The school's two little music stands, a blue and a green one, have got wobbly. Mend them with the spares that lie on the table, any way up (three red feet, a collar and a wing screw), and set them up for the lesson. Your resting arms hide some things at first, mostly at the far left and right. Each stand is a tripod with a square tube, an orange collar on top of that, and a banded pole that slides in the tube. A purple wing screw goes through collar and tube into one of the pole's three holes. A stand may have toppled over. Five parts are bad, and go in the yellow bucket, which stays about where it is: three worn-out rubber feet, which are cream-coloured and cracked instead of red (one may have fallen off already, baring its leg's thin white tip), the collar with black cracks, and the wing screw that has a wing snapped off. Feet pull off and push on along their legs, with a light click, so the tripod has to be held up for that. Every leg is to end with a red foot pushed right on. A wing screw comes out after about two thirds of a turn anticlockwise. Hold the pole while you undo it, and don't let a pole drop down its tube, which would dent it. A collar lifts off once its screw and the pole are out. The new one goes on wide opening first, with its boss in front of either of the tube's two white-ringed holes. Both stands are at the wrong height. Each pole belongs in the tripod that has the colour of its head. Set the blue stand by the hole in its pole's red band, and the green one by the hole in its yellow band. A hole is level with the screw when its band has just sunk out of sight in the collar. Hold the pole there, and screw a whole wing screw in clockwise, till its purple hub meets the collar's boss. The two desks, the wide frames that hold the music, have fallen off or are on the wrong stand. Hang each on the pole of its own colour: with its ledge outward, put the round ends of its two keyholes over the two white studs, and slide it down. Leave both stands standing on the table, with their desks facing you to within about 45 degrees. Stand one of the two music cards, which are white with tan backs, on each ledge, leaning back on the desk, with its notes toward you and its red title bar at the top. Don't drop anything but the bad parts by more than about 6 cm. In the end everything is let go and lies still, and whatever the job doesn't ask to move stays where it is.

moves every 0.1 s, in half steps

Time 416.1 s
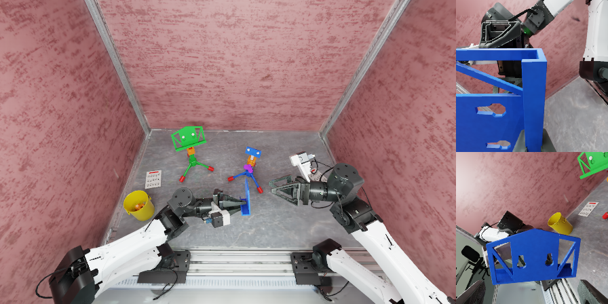C551 R537628320402508517517572567085 L518644312600493504507567426010

R561512493497528495500 L505516531504484517490
R565510498497532495500 L504520537505482518490
R556514502494528495500 L503516532504484517490
R532514497495514496500 L502518538505482518490
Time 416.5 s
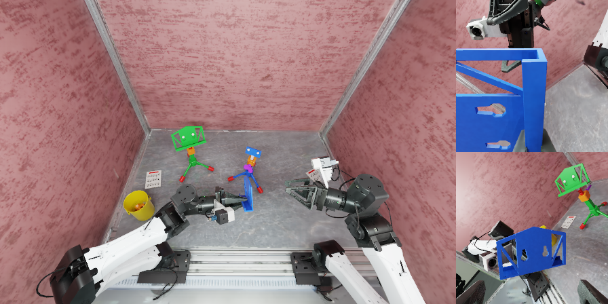C551 R547627320406508534529571564085 L518645316599500510508569428010

R507514493495500496500 L502520540507480520490
R500512493496496498500 L502518545511478522490
R499510496 L502520548512476524490
R500508497 L503522559515470528490
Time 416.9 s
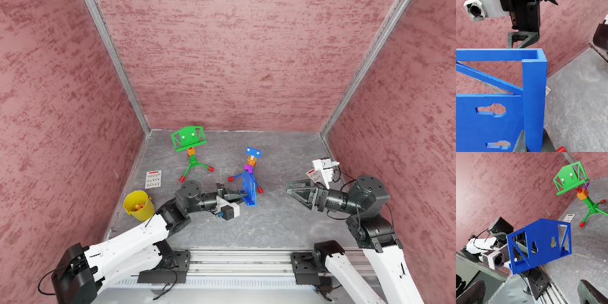C551 R547627319406509534530572563085 L519647322598508520509572431010

R500508497 L504522568517466532490
R500508497 L504522575518462536490
R499506498 L503522577520462539490
R500506500 L503524574522462541490
